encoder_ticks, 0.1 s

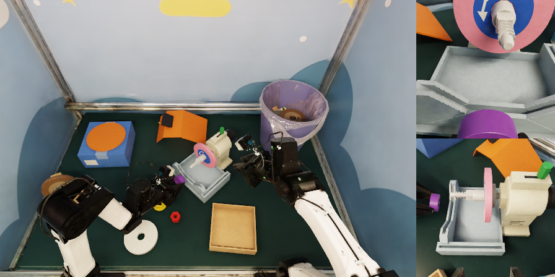R joints 13 63 54 -30 -26 -22, 306 -161 235, 60 57 -56, 71 -70 5, 33. L joints -32 107 24 65 9 -2, 335 59 66, 70 -65 -30, -66 -75 7, 43. Camera -133 -43 882, 64 -2 -76, 0 -100 2
2191,2769,2667,1711,1754,1797,33,1684,3263,2324,2788,2156,2028,43

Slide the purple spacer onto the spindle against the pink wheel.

2148,2694,2652,1590,1693,1751,33,1671,3320,2358,2966,2171,2051,0
